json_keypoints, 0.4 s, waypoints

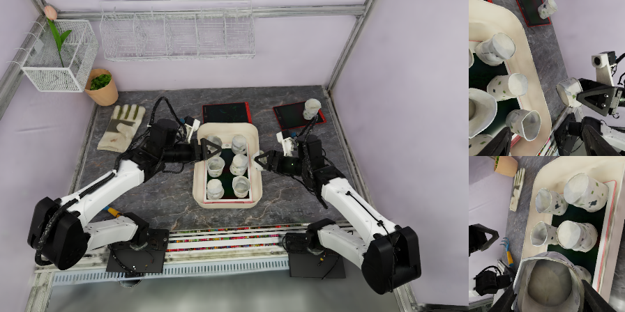R 238 -113 175, 40 76 -51, 20 -61 -77, 60. L 248 58 215, 35 -82 -46, -25 -55 80, 65. Camera -171 -7 916, 50 -1 -87, 2 -100 2
{"right": {"points": [190.3, -204.3, 236.4, 230.1, -88.1, 206.0, 245.9, -137.4, 144.4]}, "left": {"points": [206.6, 155.9, 269.5, 237.7, 34.3, 248.3, 258.6, 80.9, 180.8]}}

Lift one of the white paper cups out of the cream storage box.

{"right": {"points": [145.8, -233.9, 221.2, 191.3, -144.4, 144.9, 206.5, -213.0, 112.6]}, "left": {"points": [169.5, 145.1, 273.4, 197.3, 32.6, 212.5, 232.4, 117.5, 161.9]}}
